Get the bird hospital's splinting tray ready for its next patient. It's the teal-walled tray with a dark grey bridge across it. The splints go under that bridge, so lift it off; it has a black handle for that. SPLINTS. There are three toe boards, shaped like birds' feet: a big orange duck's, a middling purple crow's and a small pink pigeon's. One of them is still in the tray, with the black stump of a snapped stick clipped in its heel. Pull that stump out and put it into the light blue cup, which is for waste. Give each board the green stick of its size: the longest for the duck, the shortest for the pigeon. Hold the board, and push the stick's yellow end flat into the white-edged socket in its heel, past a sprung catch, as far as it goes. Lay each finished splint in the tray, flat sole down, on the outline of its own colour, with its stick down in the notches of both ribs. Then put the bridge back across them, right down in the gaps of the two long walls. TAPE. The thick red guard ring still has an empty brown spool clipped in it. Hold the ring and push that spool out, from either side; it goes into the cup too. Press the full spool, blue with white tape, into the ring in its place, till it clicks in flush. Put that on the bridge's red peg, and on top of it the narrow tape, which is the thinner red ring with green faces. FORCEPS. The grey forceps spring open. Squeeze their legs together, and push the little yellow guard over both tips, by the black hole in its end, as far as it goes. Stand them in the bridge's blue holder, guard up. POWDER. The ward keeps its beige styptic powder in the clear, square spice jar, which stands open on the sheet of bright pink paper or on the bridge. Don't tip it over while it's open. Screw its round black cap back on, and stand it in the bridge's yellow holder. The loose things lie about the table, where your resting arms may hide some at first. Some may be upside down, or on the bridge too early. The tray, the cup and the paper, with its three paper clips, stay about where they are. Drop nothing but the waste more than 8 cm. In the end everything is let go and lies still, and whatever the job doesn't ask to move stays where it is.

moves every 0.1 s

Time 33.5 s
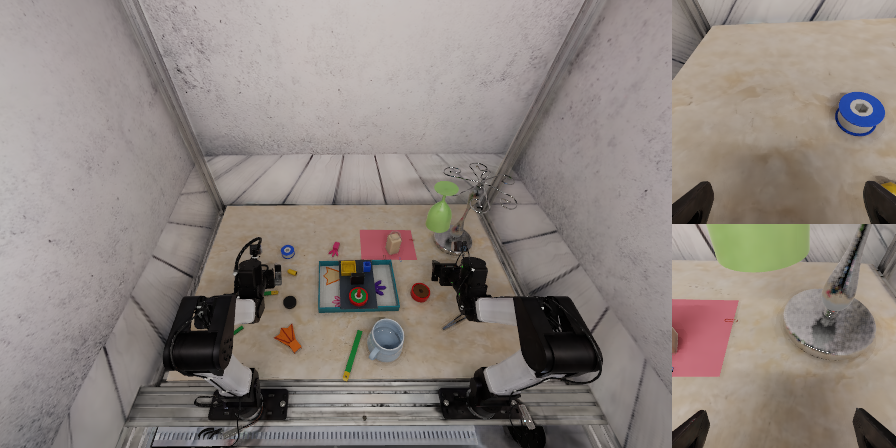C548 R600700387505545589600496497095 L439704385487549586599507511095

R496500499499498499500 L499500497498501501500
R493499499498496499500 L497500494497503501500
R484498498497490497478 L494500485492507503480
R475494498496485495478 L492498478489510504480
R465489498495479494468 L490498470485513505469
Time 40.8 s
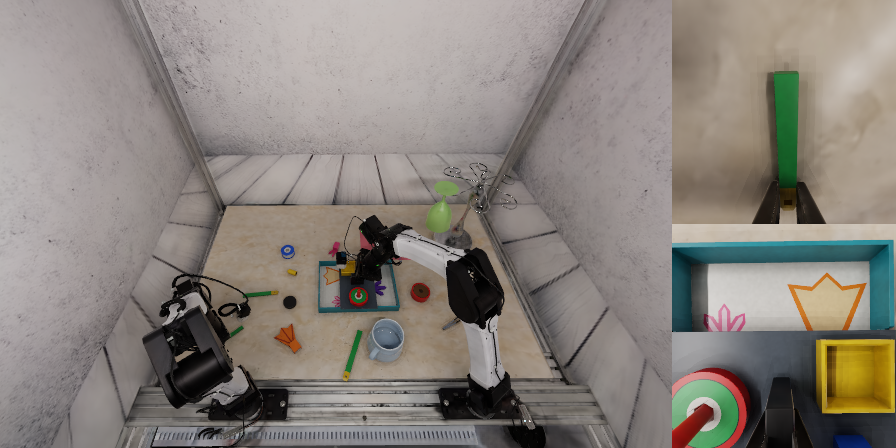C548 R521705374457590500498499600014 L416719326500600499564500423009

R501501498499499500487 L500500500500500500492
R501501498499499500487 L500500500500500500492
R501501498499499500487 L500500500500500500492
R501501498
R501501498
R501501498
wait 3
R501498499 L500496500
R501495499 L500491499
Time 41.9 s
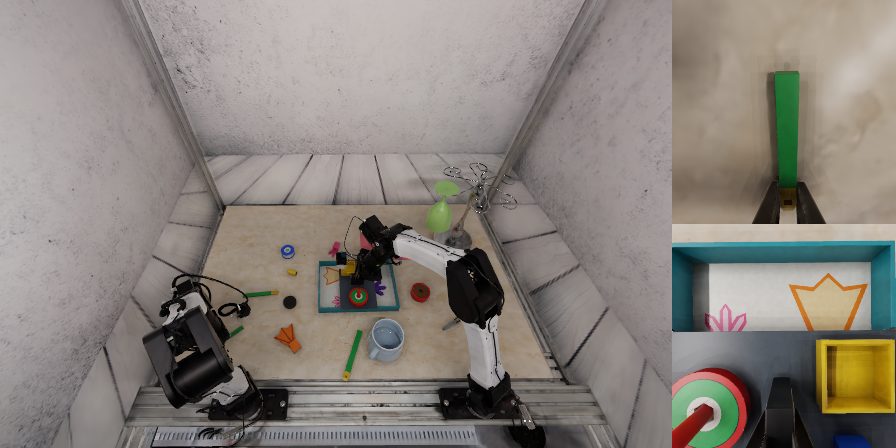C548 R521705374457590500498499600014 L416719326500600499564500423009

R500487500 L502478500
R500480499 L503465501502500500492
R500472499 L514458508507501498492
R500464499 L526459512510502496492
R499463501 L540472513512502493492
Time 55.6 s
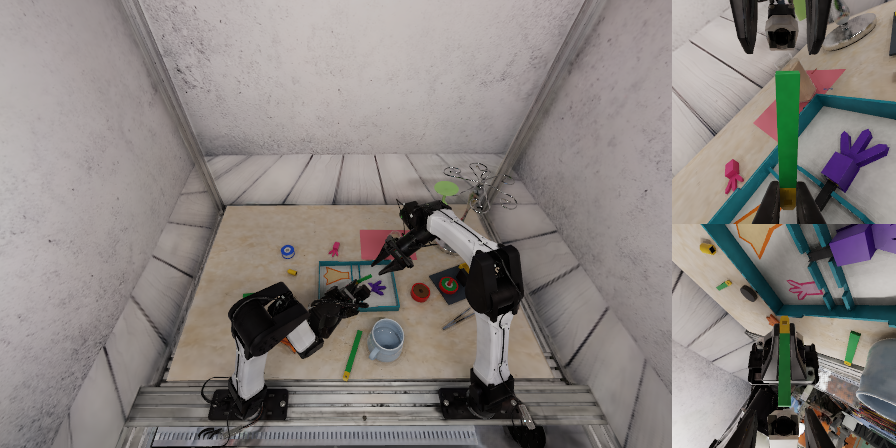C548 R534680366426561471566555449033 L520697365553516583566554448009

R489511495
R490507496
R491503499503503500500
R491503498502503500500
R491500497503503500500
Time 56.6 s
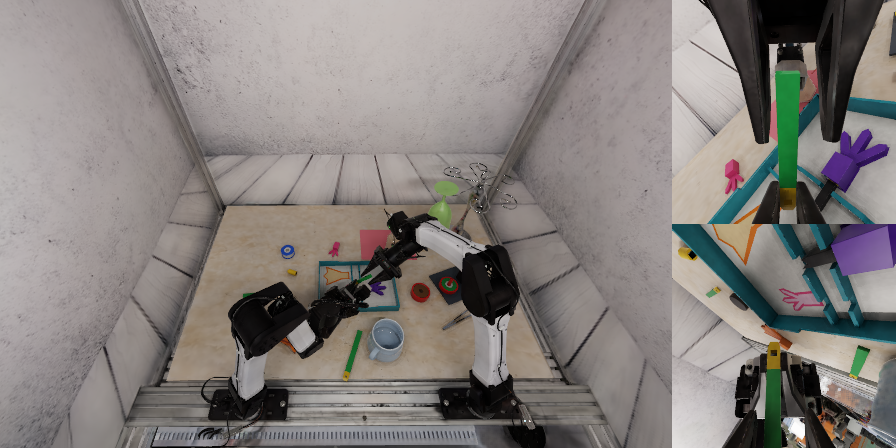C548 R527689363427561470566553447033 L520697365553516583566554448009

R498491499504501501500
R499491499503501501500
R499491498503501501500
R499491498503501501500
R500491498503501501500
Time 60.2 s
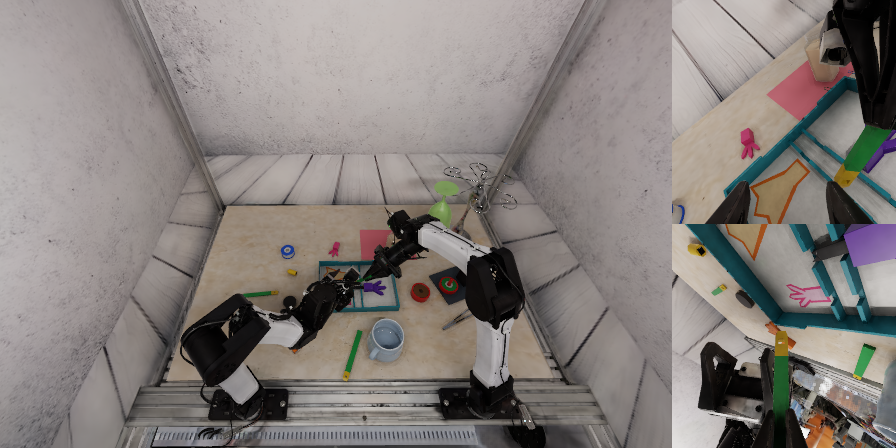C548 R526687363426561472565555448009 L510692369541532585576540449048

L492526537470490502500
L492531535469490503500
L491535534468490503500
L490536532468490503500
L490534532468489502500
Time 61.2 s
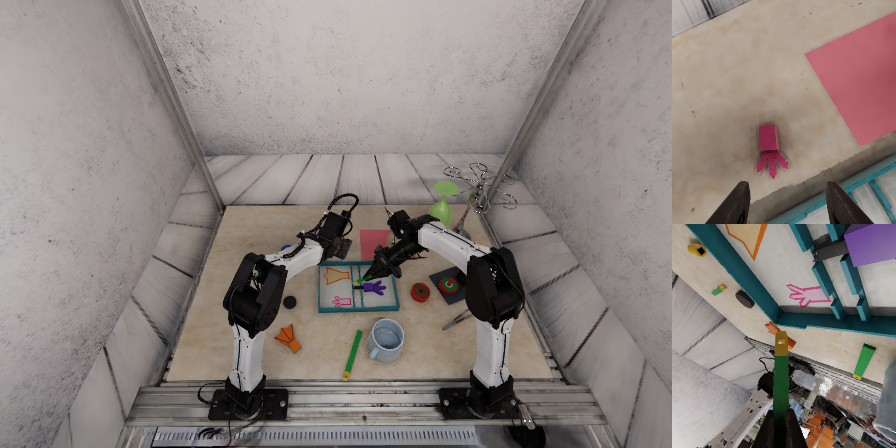C548 R526687363426561472565555448009 L506697405520576562591510459048

L490528506477494502500
L492525503480495502500
L493523503483496502500
L494521502486496502500
L493520501487497502500
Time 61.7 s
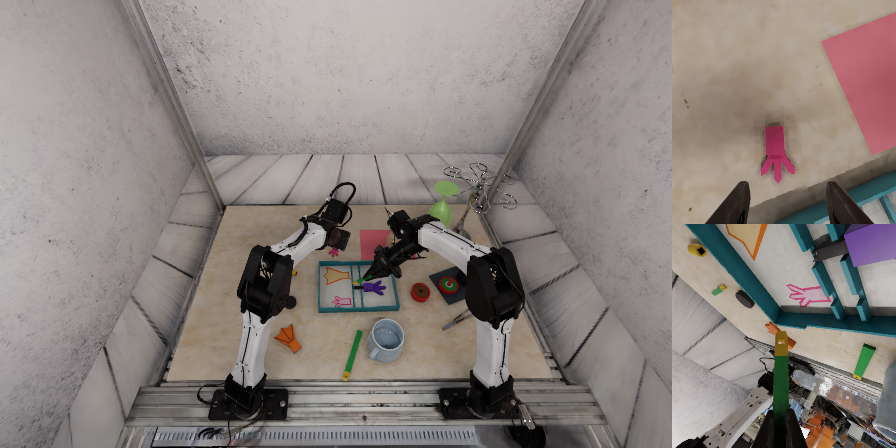C548 R526687363426561472565555448009 L505700409516585550593503464048

L494519501489497502500
L494518503490497501500
L494518503490497501500
L495518503491497501500
L495517501492498502500
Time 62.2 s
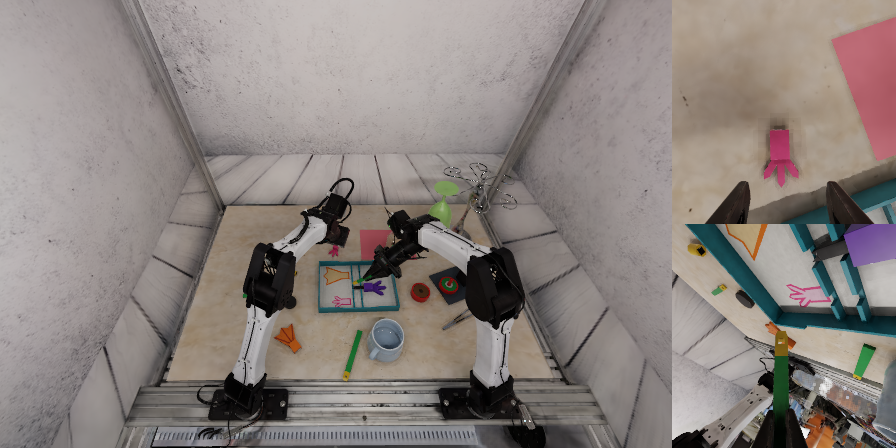C548 R526687363426561472565555448009 L504701412515588545594501467048

L496517498493499502500
L497516497494500502500
L497515498495500501500
L497514499496500501500
L497514500496500501500
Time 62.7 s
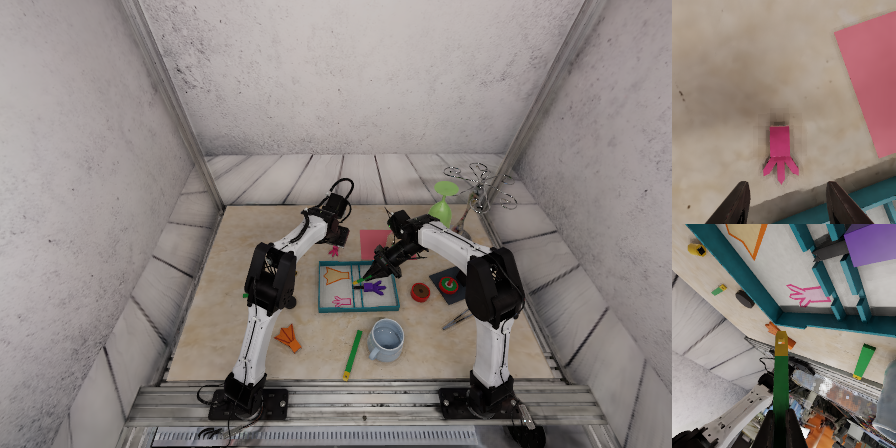C548 R526687363426561472565555448009 L504702411514590542594500467048

L497513500497499501500
L498508500
L499502500
L500499500
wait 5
L501503502
L501506504
L501516509
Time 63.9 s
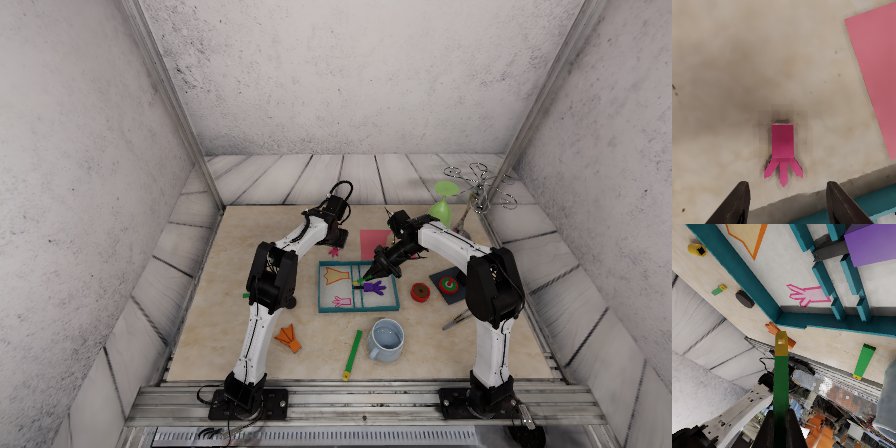C548 R526687363426561472565555448009 L503705411513591540595500468048

L502524512
L501523511
L502521511
L503514511
L504511512
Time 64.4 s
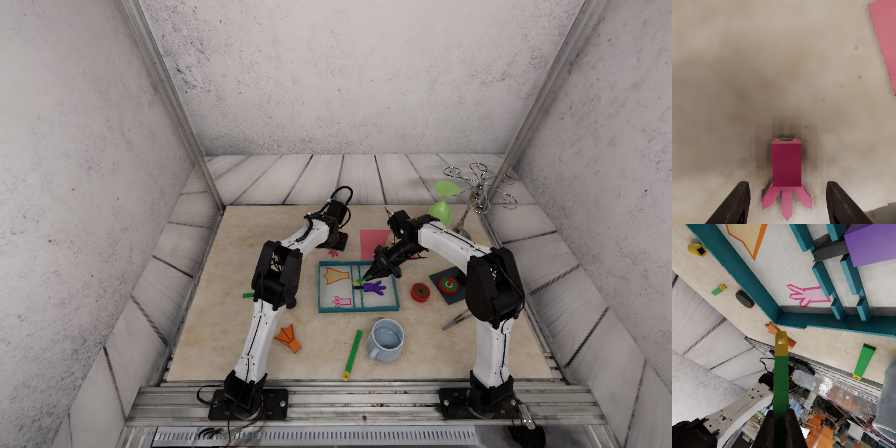C548 R526687363426561472565555448009 L503714414512591539595501469048

L504510511
L503508508
L502507507
L502508506
L502509507
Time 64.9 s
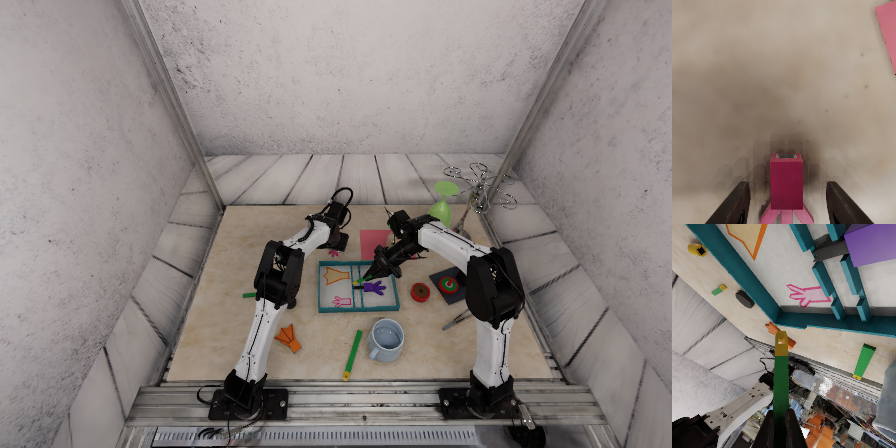C548 R526687363426561472565555448009 L504716416513591540595500469048

L502510507
L502509506
L502506506
L502504505
L502502504
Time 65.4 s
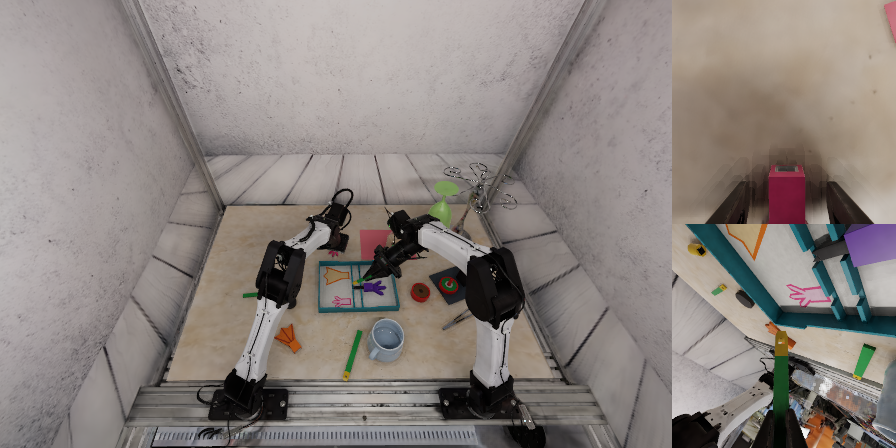C548 R526687363426561472565555448009 L504719417513591540595500469048

L501502503
L501502503
L501503503
L501503503
L500502502500501500460
L500501501499501500460
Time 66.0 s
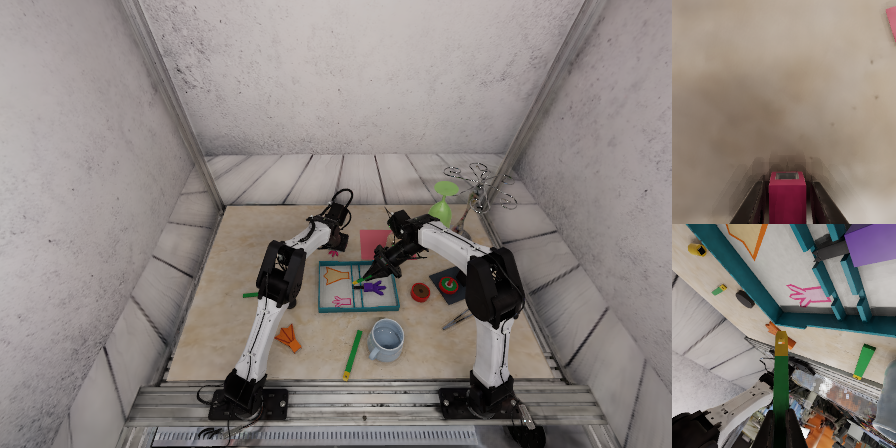C548 R526687363426561473565555448009 L505719418513591540595500469028

L500500500499501500473
L500501498499500500481
L499501496499500501481
L499501497499500501481
L499501497
L499501497
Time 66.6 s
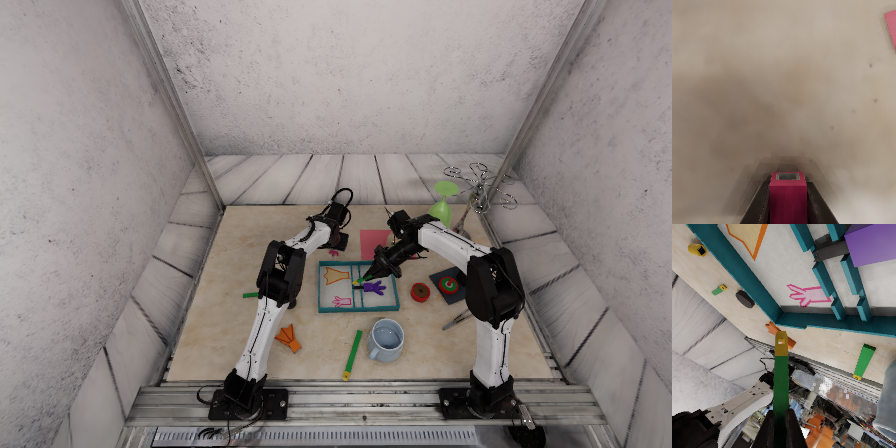C548 R526687363426561473565555448009 L505719418514591540595500468019

L500501498
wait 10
R497503503501501501492 L499496498
R494506506503502502492 L499492498
R487512513507504505492 L497478496
R480519516509506508492 L496465493
R473519517511507512492 L489454490504504501490
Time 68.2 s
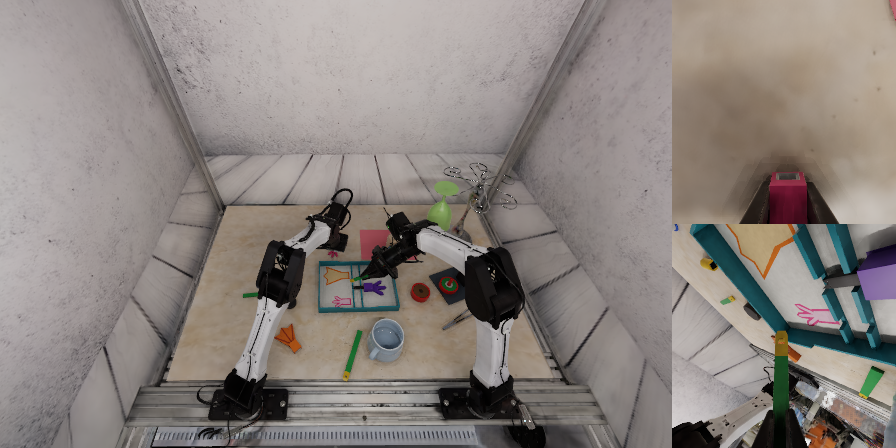C548 R524690366424561478562559449009 L504719417513592538595500468020

R468512520515508516492 L485442491509507501490
R466500519517508520492 L480439493516512502490
R467489518519507523492 L477442499522515502490
R469477512520506526492 L477451501525517503490
R471470507520504527492 L480458502527519503490
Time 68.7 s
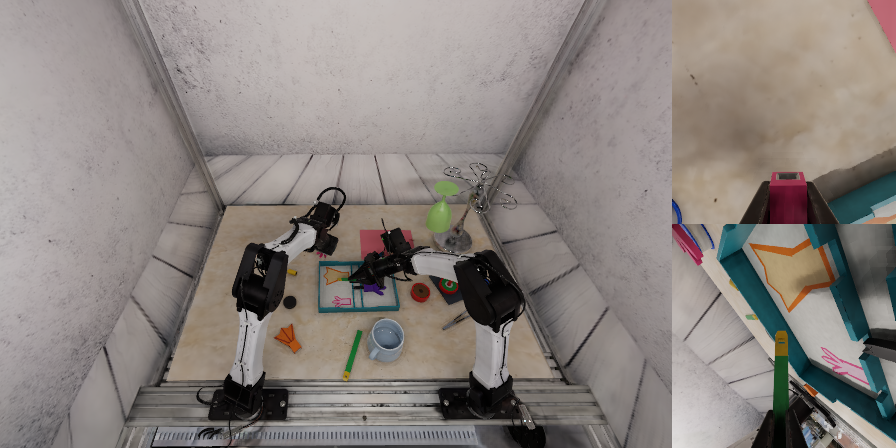C548 R515700369412548495544577454009 L494707407514589544589509454019

R476463497519503528492 L485458503529520503490
R479457491519501529492 L488455504530520503490
R485451481518499530492 L492452505531521502490
R489446475519498531492 L494450505532522502490
R495444470518497529492 L495452503532522502490
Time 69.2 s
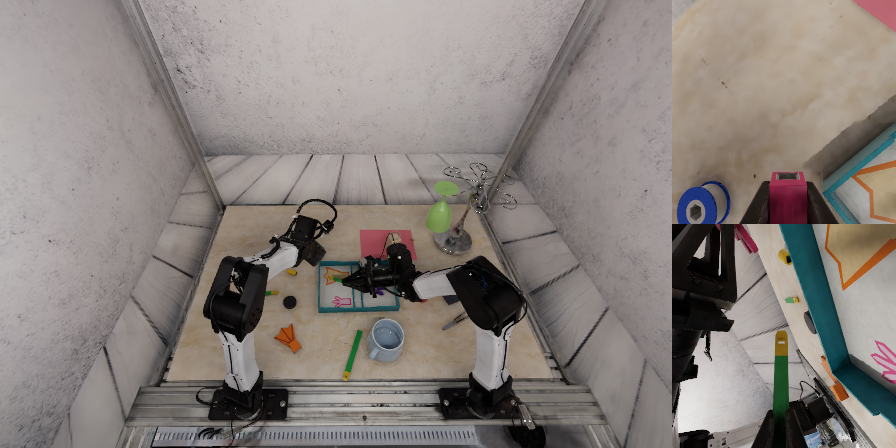C548 R509694363403522503520591464009 L486702400521578559574527439019

R499443466518496528492 L496454501531522502490
R501448472515496523492 L498454499531522502490
R502455477513496518492 L499454498531522502490
R502465485510498513492 L501455496531523503490
R502475489508498509492 L502455495531523503490
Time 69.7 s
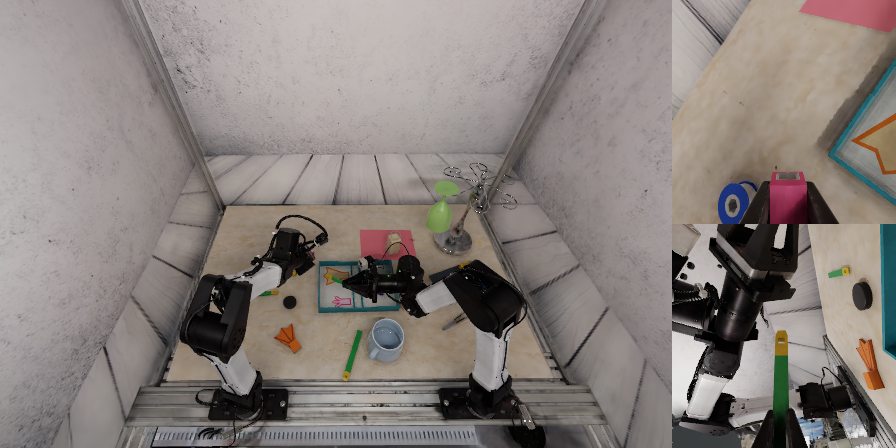C548 R509684357400502501502597475009 L481697394533564570556546431019

R501482491506499506492 L504456492531523503490
R501487491504499504492 L505457490531523503490
R501490492503499503492 L507458488531523503490
R501490492503499503492 L508459487531523503490
R501491494503499503492 L509460486531523503490
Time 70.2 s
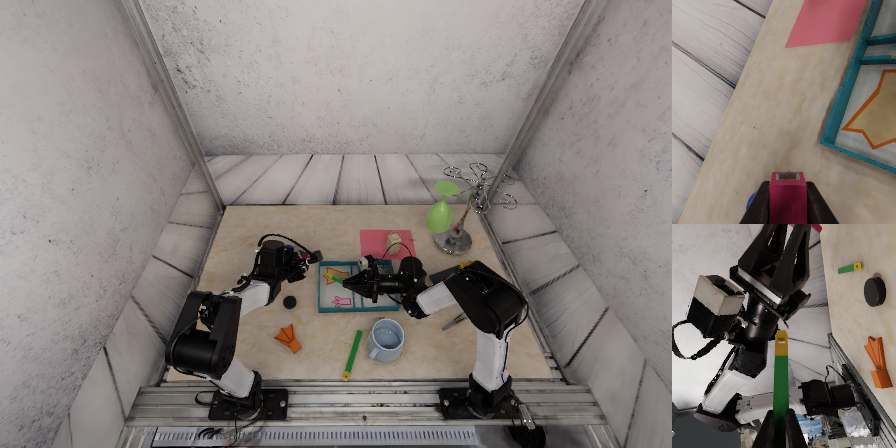C548 R510681355400499501499598478009 L480693387548548573536565433020

R501493496502500502492 L510461484531524503490
R501497498 L511462482531524504490
L512463480531524504490
L514465478531523504490
L515467477531523504490
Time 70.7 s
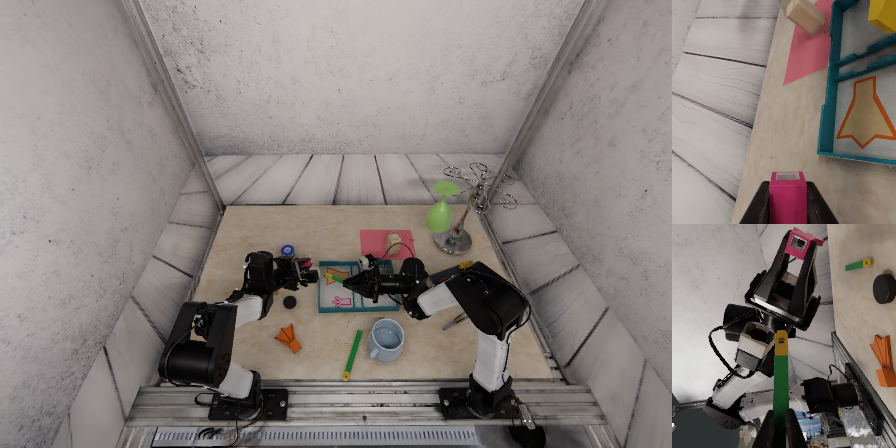C548 R510679354400498500498598480009 L482689378565533569517582445020

L516470476530523504490
L516471477528521504490
L514472482525517503490
L513474484522515502490
L511477487519512501490
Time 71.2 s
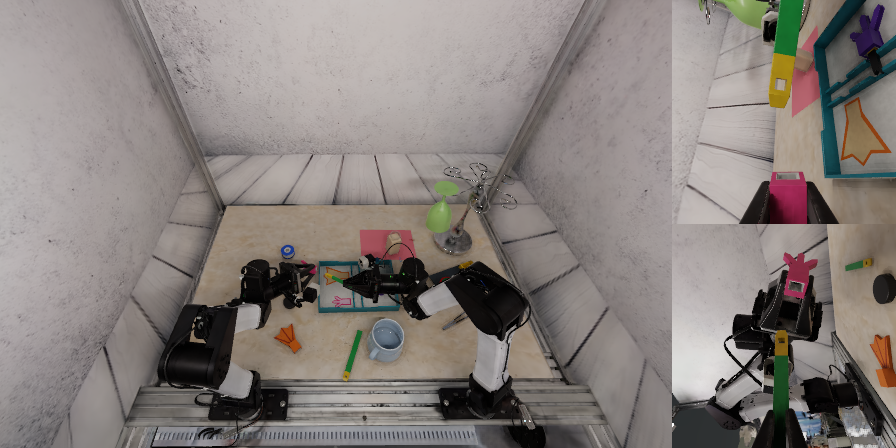C548 R510679354400498500498598480009 L486687371577522560503592462020

L510480488516510501490
L510482489514509501490
L509483491513509500490
L507483493511507500490
L508484493511506500490
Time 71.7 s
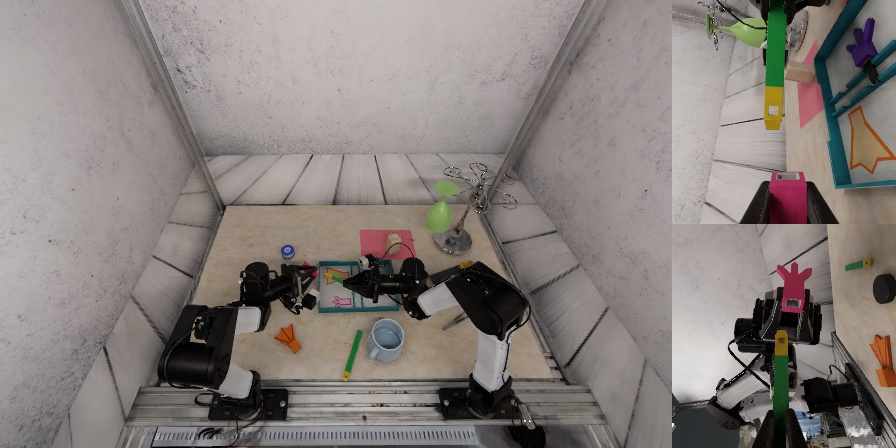C548 R510679354400498500498598480009 L488685368580519557499596470020

L508487492510506500490
L508487493509506500490
L507486495508505499490
L505486497507504499490
L505487498506503499490
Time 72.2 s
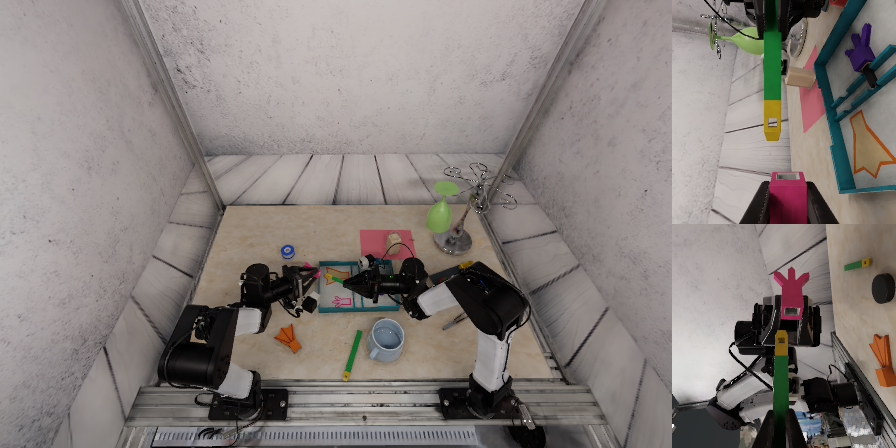C548 R510680354400498500498598479009 L489685367582517555497597474020

L504488498505503499490
L504488498505503499490
L503489498505502499490
L502490499504502499490
L501493500503501499490
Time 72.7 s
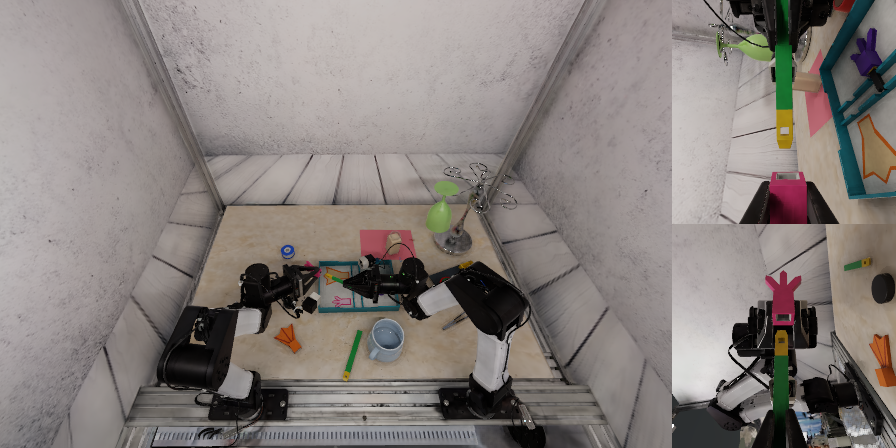C548 R510680354400498500498598479009 L490683366583515554497597478020

L501497501
hold
hold
hold
hold
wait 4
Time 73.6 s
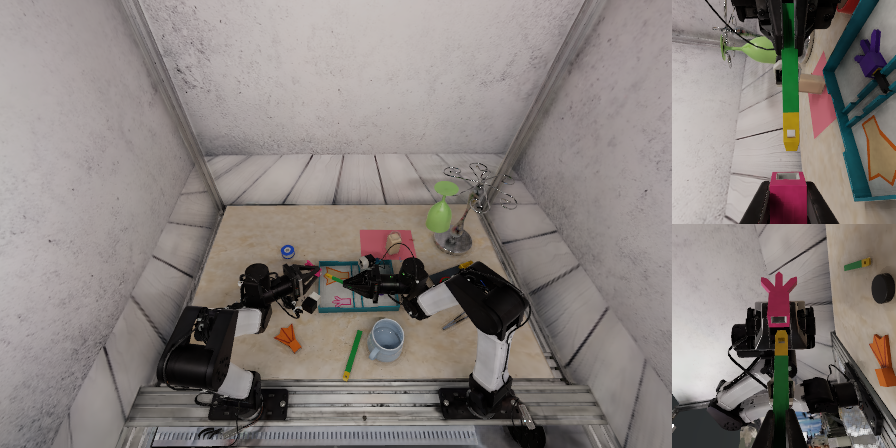C548 R510680354400498500498598479009 L490682366584513553498598479020

hold
hold
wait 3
L500499500
L502499499
L504500498500501500490
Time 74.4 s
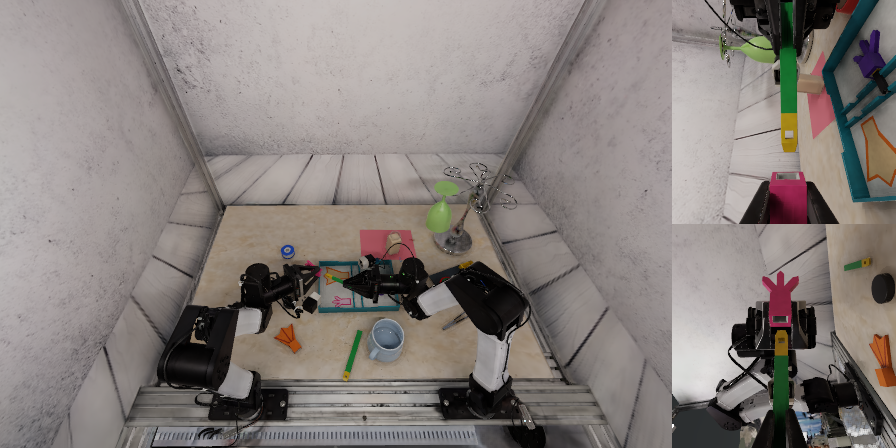C548 R510680354400498500498598479009 L491682366584513553498598479020

L505500497500502500490
L505499496
L506499496500503500490
L506500496
L506499496500503500490
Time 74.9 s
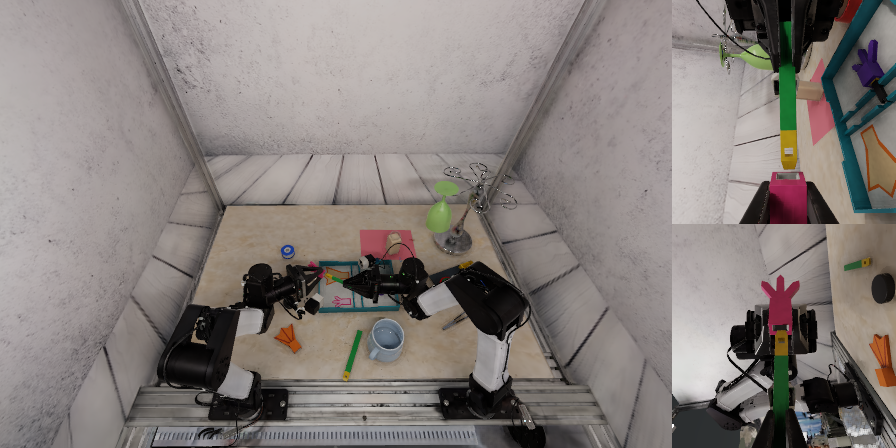C548 R510680354400498500498598479009 L493682365585513551497598479020

L506500495
L506500495500503500490
L504500496
L502500498
L502500498500499500490
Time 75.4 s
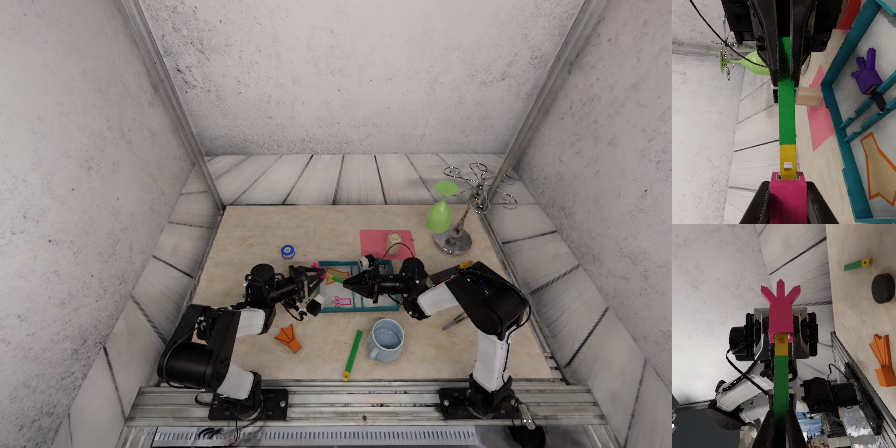C548 R510680354400498500498598479009 L495682364586513549497598479020

L503500498500497500490
R499500501 L506499495500496499490
R499500502 L507498493501495499490
R499500503500501500492 L508498489501498499490
R498500504 L509497486501502499490
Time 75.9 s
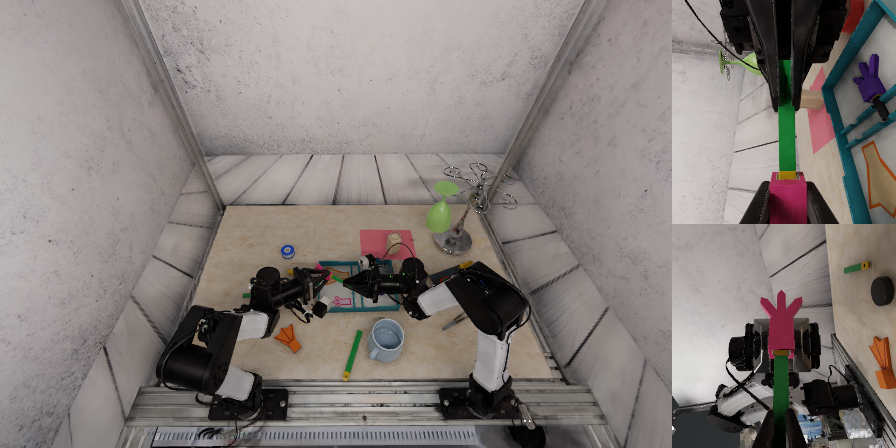C548 R510680355400498501498598479009 L498682363585513551497598479020

R498500505500502500492 L509497485501504498490
R498500507500503500492 L510497482501506498490
R498500507500503500492 L511497481501507498490
R497500508500504500492 L513496479501509499490
R497500508500504500492 L513496479501509499490
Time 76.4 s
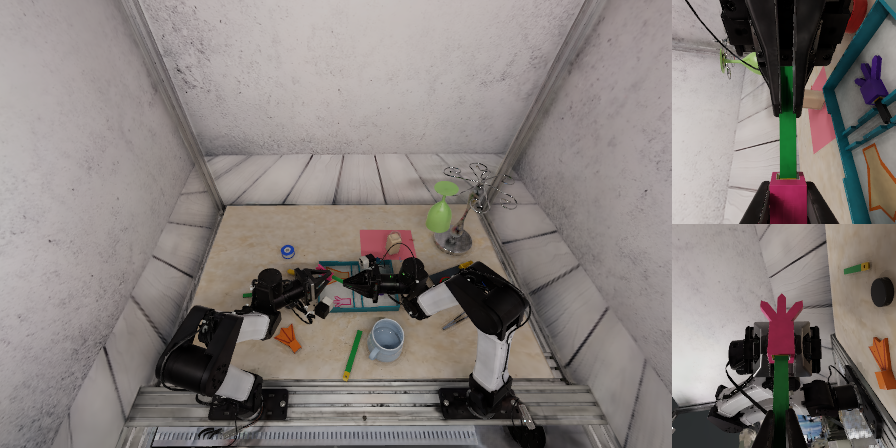C548 R510680355400498502498598479009 L499682362584513553498598479020

R497500507500503500492 L513497479501510499490
R498500506 L511497481501509499490
R498500505 L509497483501508499490
R498500503499501500492 L507498485501506499490
R498500502 L506498488501504499490
R499499501500500500492 L504499490501503499490
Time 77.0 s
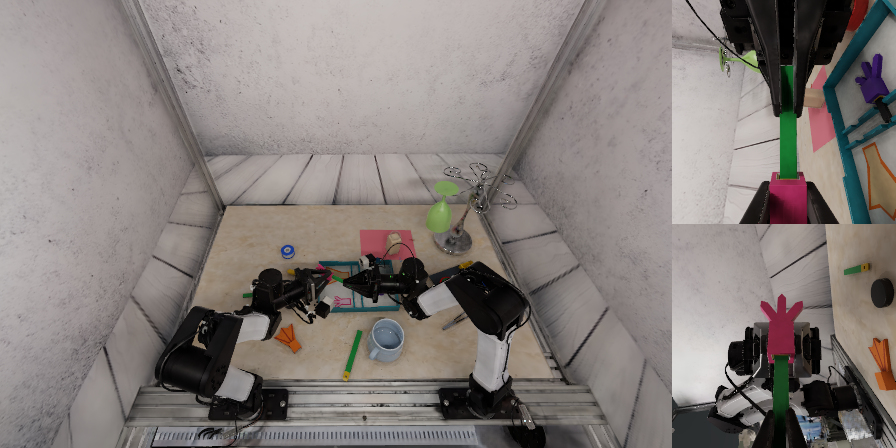C548 R510680355400498502498598480009 L499682363584513553498598479020

R499500500 L502499492501501500490
R499500498500498500492 L500499494501500500490
R499500497 L499499496501499500490
R499499497 L499500496
R499499498 L499500495
R499500497 L499500495
R499499497 L499500495
R499499497 L499500495
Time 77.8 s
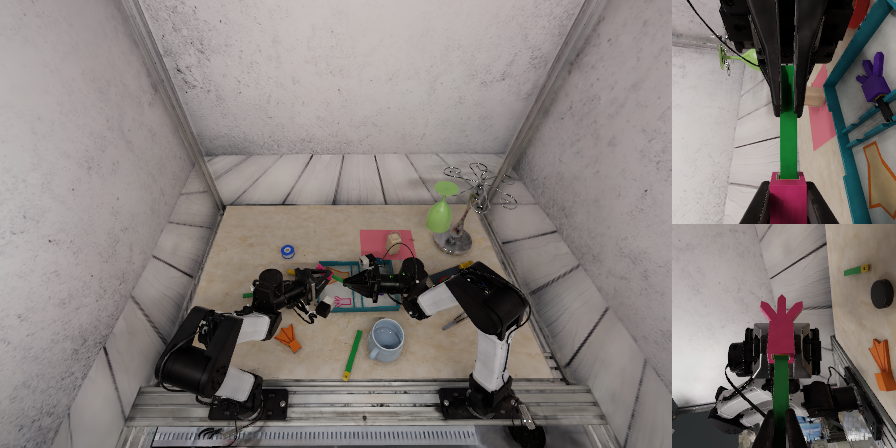C548 R510680355400498502498598480009 L499682363583513554498598479020

R499499498 L499499495
R499499498 L499499496
L500499497
hold
hold
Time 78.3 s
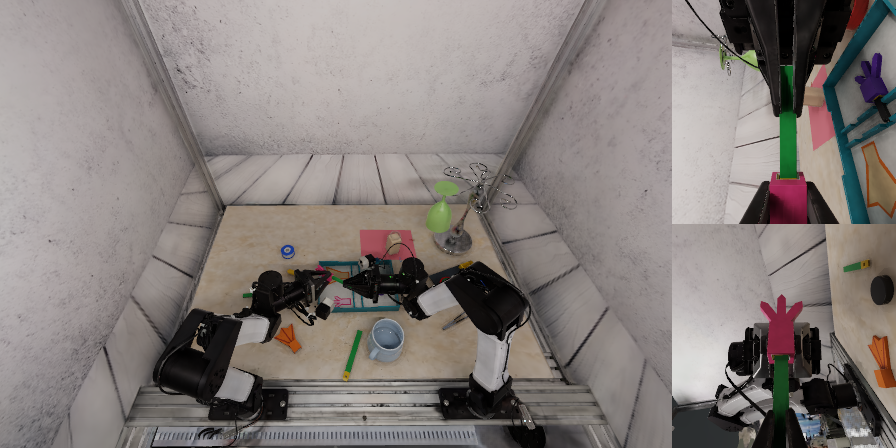C548 R510680354400498501498598480009 L499682362583513555499598479020

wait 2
R500499501500500501518
R500499501500500501518
R500499501500500501514
R500499502
R501500503
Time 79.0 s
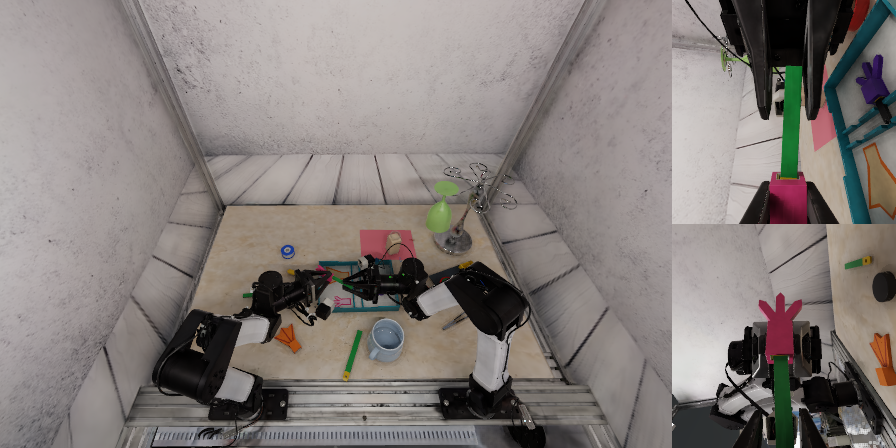C548 R509680354400498500498598479026 L499681362583512554499598480020

R501500503
R501501503
R502502503
R508503503
R515502502
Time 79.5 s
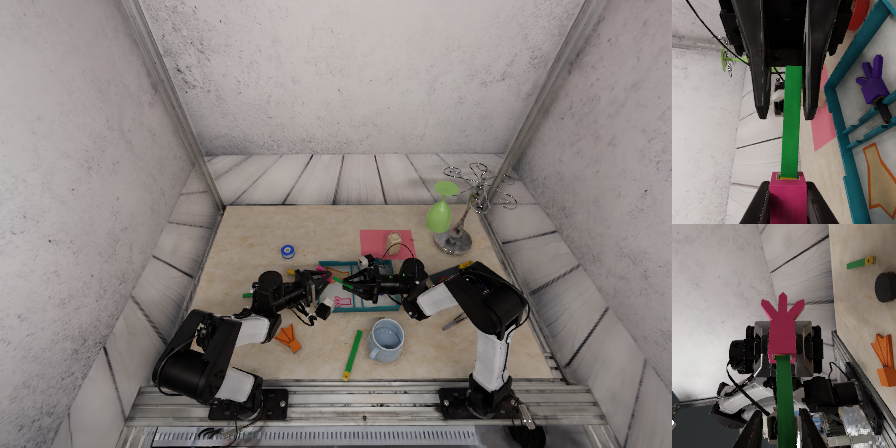C548 R510679354400497500497598480026 L499681362583512554499598480020

R528503502 L500502500499500501490
R539505501500501498500 L501503500497499501490
R538505505503502497515 L503506500492498502490
R533501509508503496515 L504510501487496504490
R519499518515505494518 L507513502481494506490
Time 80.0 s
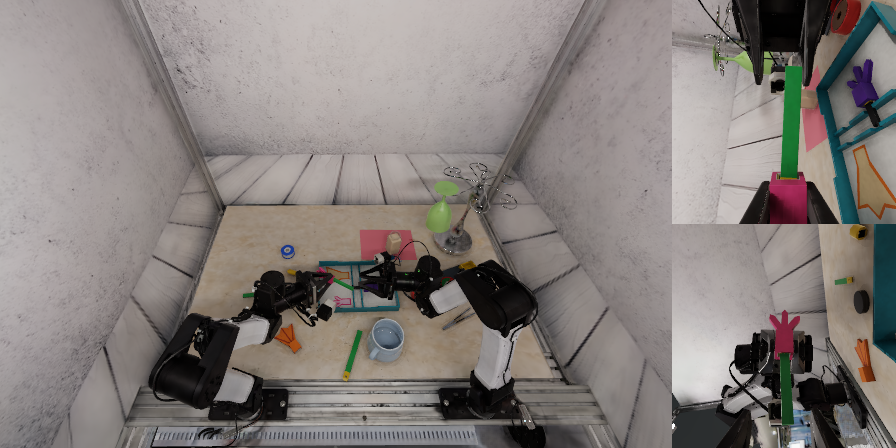C548 R523682359400500505499598483043 L500683360582518554497596474020

R511503525518507492511 L508516505477492507490
R504506532521509489506 L507521505473490508490
R503508536522510487500 L505527504470489509490
R506511538522512484500 L504529502469489510490
R509512537522511483500 L503528501470489510490
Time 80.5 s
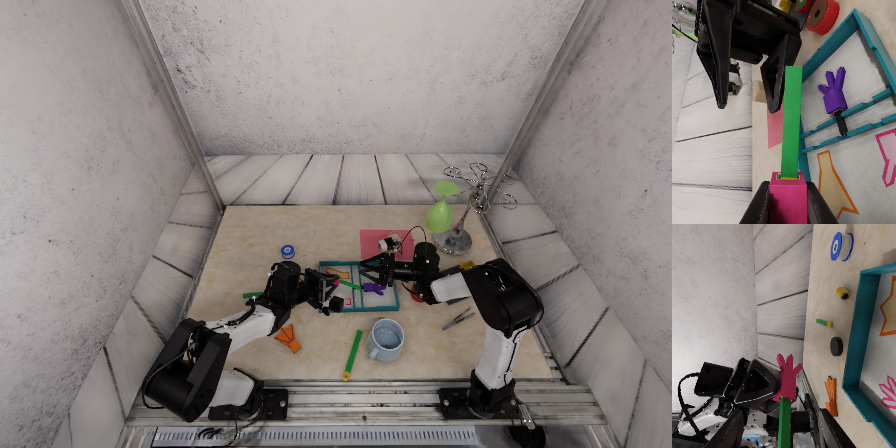C548 R524684371402509515510599507051 L505687361576539552492585448020

R511513534521510481500 L503528500470489511490
R513512532521509480500 L503531499469489511490
R514513528520507478500 L503532498468489511490
R516513525520505477500 L503531497468489511490
R517511522520503476500 L503530496469489511490
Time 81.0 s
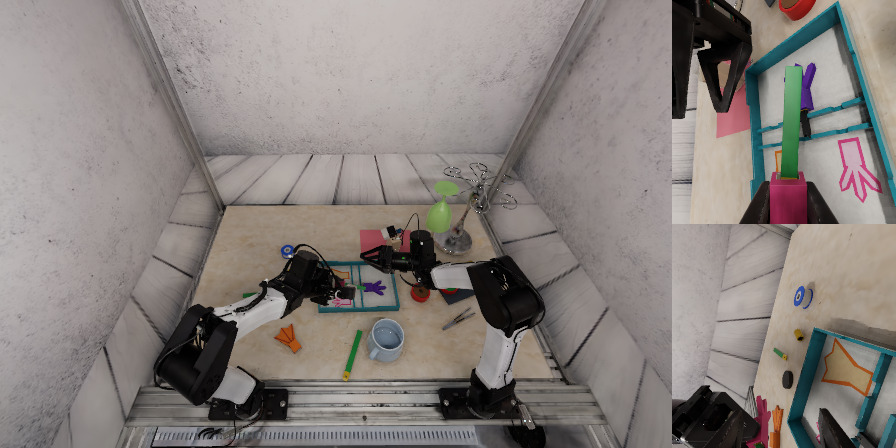C548 R527689384407526528534590529051 L508694362565563542491562422020

R519510519519502476500 L503528494470490511490
R520510515518500475500 L503528493470490511490
R522509513517498474500 L503527492470490511490
R523508510516496474500 L503526491469490511490
R524506507515495474500 L502526490469491511490
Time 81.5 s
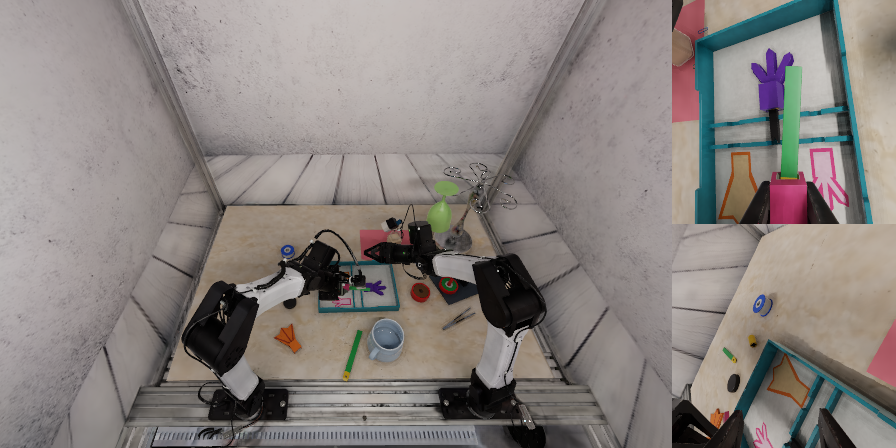C548 R532692391417544534555568547051 L512702363554580525495532406020

R525507502514493473500 L502524489471492511490
R526507499513492473500 L502523487472492510490
R527504496512490473500 L501519485476494508490
R528502495511489474500 L500515485480496507490
R529500492510487474500 L498510486486498505490
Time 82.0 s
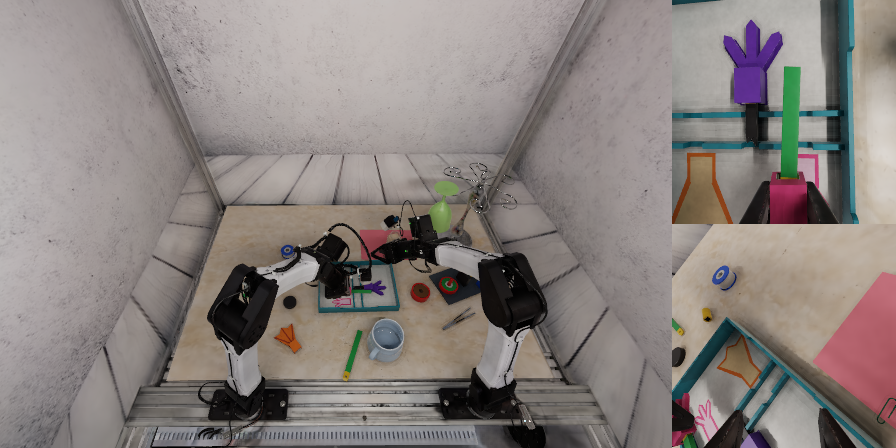C548 R539696394429562534566541563051 L513708362545589509502509400020

R529499489509486474500 L499506488490499503490
R529498485507484475500 L500504489493500502490
R530497482506483475500 L501503491494501501490
R531495480505482476500 L501503492495501501490
R531494478504481476500 L501503494496501500490
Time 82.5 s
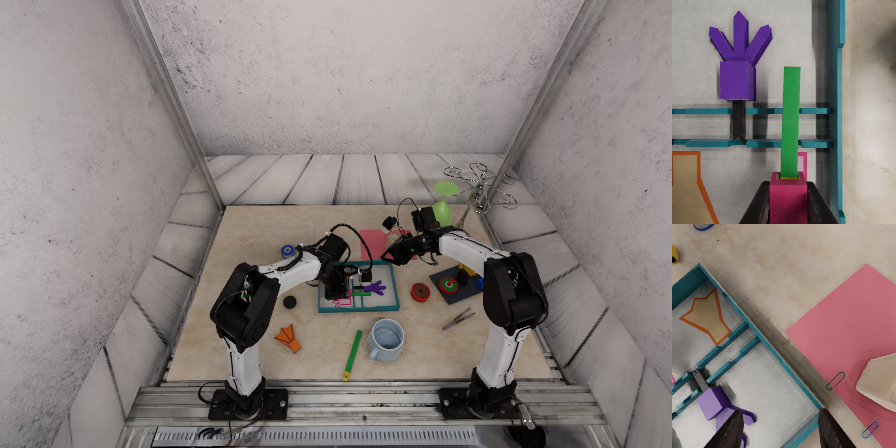C548 R548696392443577530561515578051 L513708360543590504503504400020

R531492475502480477500 L501503496497501500490
R531490473501479478500 L501502498
R532489470500478479500
R532488468499477480500
R532487465497476480500
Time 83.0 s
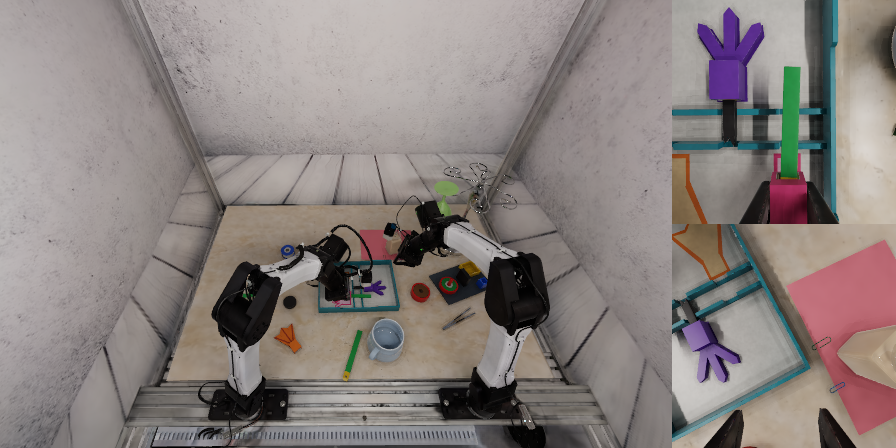C548 R557695388457588520541499591051 L513709359543590502503501400020

R531484464497475481500
R530483463495476483500
R529484462494478485500
R525485465494481487500
R522486467494484489500
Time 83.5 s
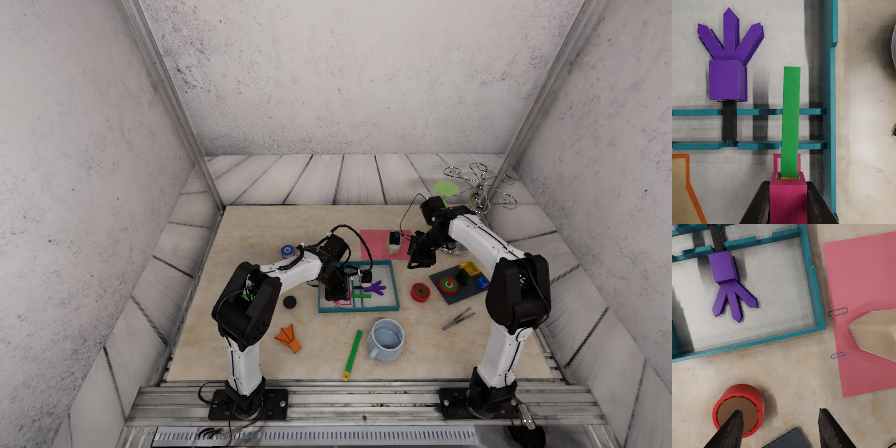C548 R565691381470595510516494599051 L513709359543590502503501400020

R518486469494486492500
R516486472495489493500
R515486474495490494500
R514486475495491495500
R512486478496494496500
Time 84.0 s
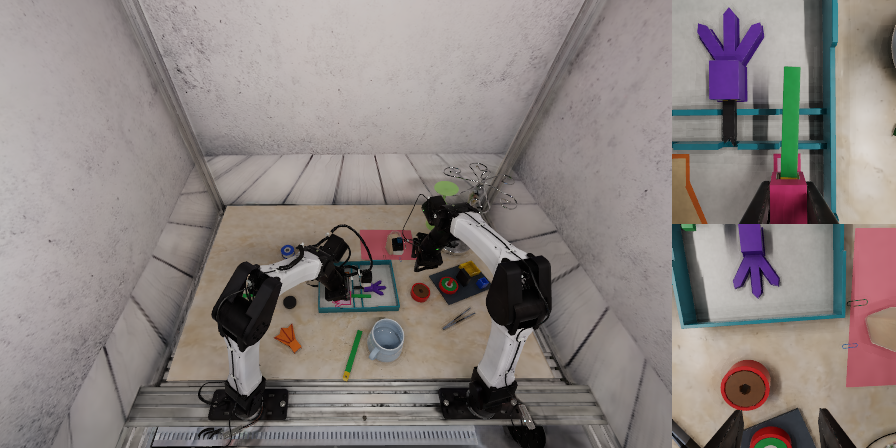C548 R568690378475597505502495600051 L513709359543590502503501400020

R512486478495495497500
R512486477495494496500
R510486479495495497500
R509488480496497498500
R507489481496498498500
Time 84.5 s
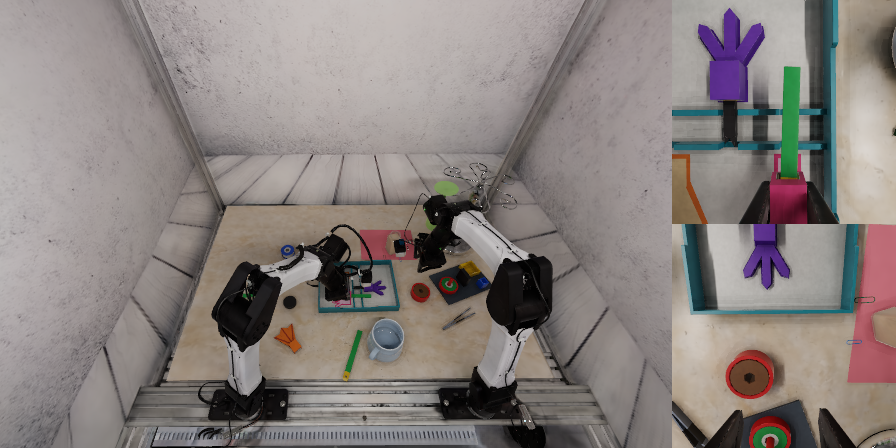C548 R570689377478597503497496600051 L513709359543590502503501400020

R507490482496499499500
R507490482496499499500
R506490482496499499500
R505491484496500499500
R504496487496500499500
